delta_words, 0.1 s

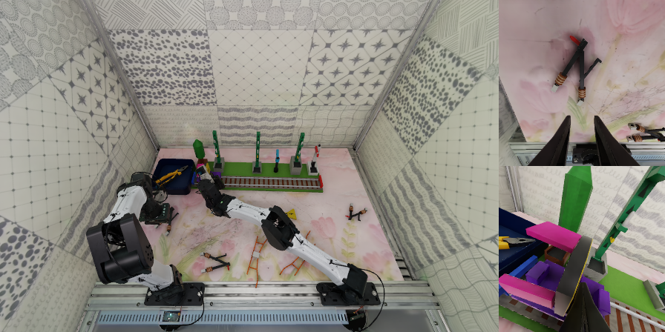R -183 811 623, -16 23 96, 91 -35 23, 0. L -350 791 375, 3 100 5, 100 -3 8, 34. Camera 878, 0 76 64, 100 0 0

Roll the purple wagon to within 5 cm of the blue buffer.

R left 3 down 2 near 3 tipnear 1 L right 0 close 1
